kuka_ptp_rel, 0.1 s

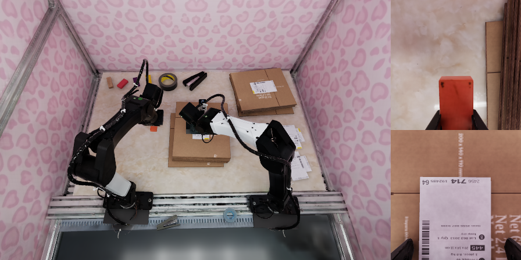R joints 53 113 86 -45 23 48, 322 5 87, 48 -1 -88, 1 -100 2, 94. L joints -17 88 65 -48 -6 -15, 326 220 116, 32 1 -95, -1 -100 -1, 29. Camera -158 34 941, 48 0 -88, 3 -100 1

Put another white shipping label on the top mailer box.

R: PTP_REL {A1 -1.36, A2 -2.38, A3 -1.20, A4 0.00, A5 -4.80, A6 -1.11}
R: GRIP(83.3)
L: GRIP(12.4)
